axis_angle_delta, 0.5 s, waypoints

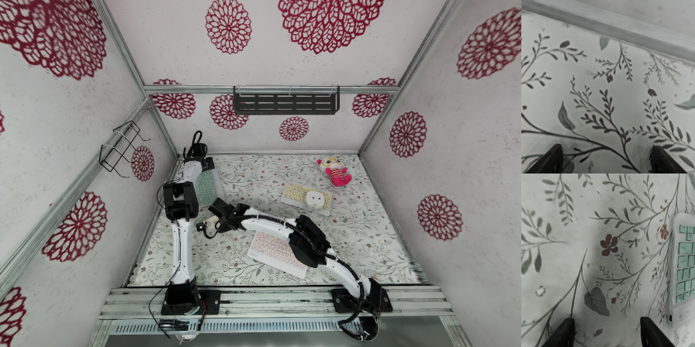R 310 244 27, 35 46 -81, 82 26 51, 51. L 651 382 22, 62 20 -76, 32 -95 1, 70. Camera -57 60 798, 64 -1 -77, -1 -100 0

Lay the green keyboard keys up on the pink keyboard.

right position: -0.3 -0.4 -0.5; rotation: -0.85 0.45 0.28 1.6; gripper: 5.0
left position: -0.3 0.0 -1.5; rotation: 0.30 0.88 -0.36 1.4; gripper: 6.9
